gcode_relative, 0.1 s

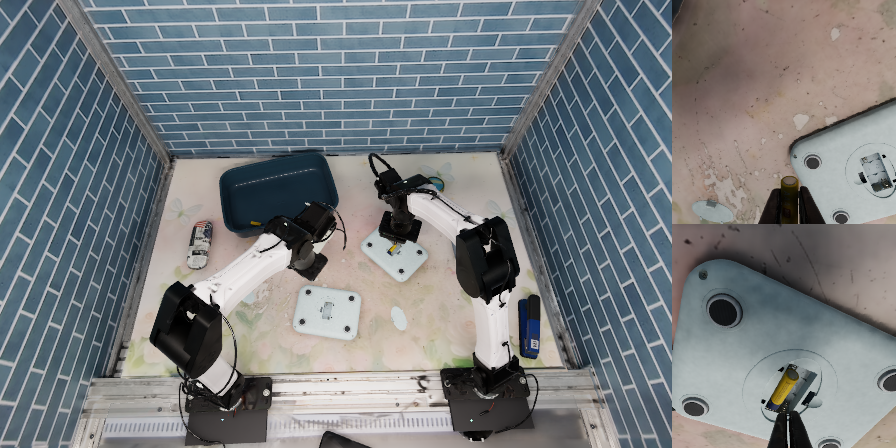R 376 -137 53, 0 0 -100, -38 -92 0, 0. L 284 112 120, 23 -4 -97, -61 -78 -11, 9. Camera -112 43 980, 51 -1 -86, -4 -100 -1

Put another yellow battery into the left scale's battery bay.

T2 G91 G1 X-11.7 Y-4.0 Z-7.8 A-0.9 B-0.9 C2.7 S1.8
